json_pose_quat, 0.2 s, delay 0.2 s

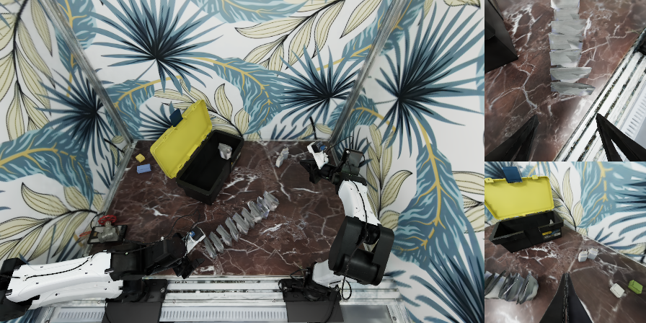R 401 -301 235, 69 62 -38, 67 -74 0, 0. L 103 102 121, 39 -48 -78, -78 -63 0, 82. Camera -118 -58 894, 62 -1 -78, -1 -100 0
{"right": {"position": [0.401, -0.301, 0.235], "rotation": [0.200, -0.776, -0.296, -0.520], "gripper": 0.000}, "left": {"position": [0.103, 0.102, 0.121], "rotation": [0.141, 0.853, -0.405, 0.297], "gripper": 0.082}}

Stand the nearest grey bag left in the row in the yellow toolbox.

{"left": {"position": [0.120, 0.083, 0.103], "rotation": [0.161, 0.828, -0.450, 0.292], "gripper": 0.083}}
